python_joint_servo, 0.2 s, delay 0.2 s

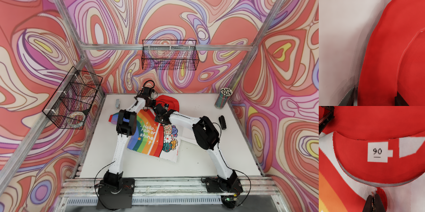R joints 44 135 104 -30 15 57, 438 48 38, 52 12 -85, -23 -93 -28, 3. L joints -16 151 129 -35 8 -1, 602 114 23, 49 -28 -83, -32 -94 13, 42. Camera -126 66 878, 64 -1 -77, -1 -100 0
right.servo_j([0.760, 2.353, 1.819, -0.531, 0.254, 0.990])
right.gripper.move(0.003)
left.servo_j([-0.287, 2.628, 2.247, -0.611, 0.144, -0.024])
left.gripper.move(0.042)

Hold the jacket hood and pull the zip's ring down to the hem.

right.servo_j([0.761, 2.355, 1.818, -0.519, 0.268, 0.989])
right.gripper.move(0.000)
left.servo_j([-0.288, 2.628, 2.245, -0.609, 0.131, -0.023])
left.gripper.move(0.035)
